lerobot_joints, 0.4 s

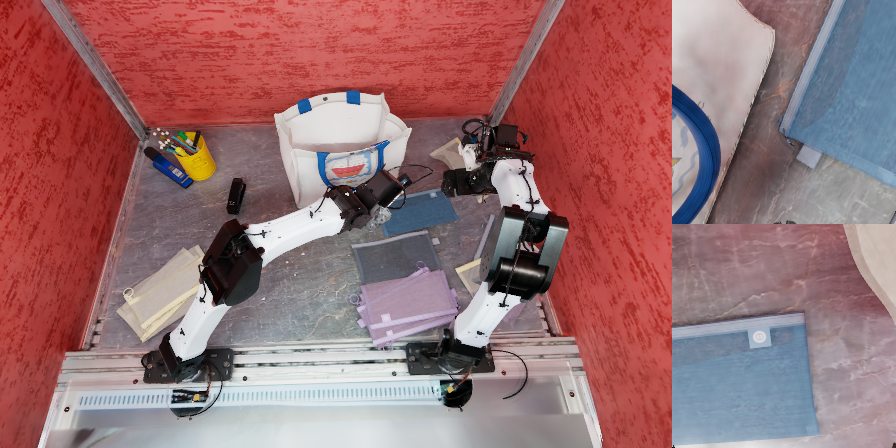R joints -16 104 80 -45 -15 -18, 413 -380 121, 39 13 -91, 11 -99 -9, 91. L joints -56 132 114 -38 -20 9, 369 -146 121, 58 -25 -78, -74 -57 -37, 2. Camera -115 -40 934, 47 -1 -88, -3 -100 -1
{"right_j1.pos": -15.6, "right_j2.pos": 104.0, "right_j3.pos": 80.0, "right_j4.pos": -45.1, "right_j5.pos": -14.6, "right_j6.pos": -18.1, "right_grip.pos": 96, "left_j1.pos": -56.5, "left_j2.pos": 131.9, "left_j3.pos": 114.3, "left_j4.pos": -37.5, "left_j5.pos": -19.9, "left_j6.pos": 9.5, "left_grip.pos": 3}

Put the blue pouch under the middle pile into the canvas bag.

{"right_j1.pos": -13.4, "right_j2.pos": 108.2, "right_j3.pos": 67.7, "right_j4.pos": -27.7, "right_j5.pos": -15.8, "right_j6.pos": -20.8, "right_grip.pos": 97, "left_j1.pos": -57.8, "left_j2.pos": 141.6, "left_j3.pos": 109.4, "left_j4.pos": -24.6, "left_j5.pos": -23.8, "left_j6.pos": 2.7, "left_grip.pos": 2}
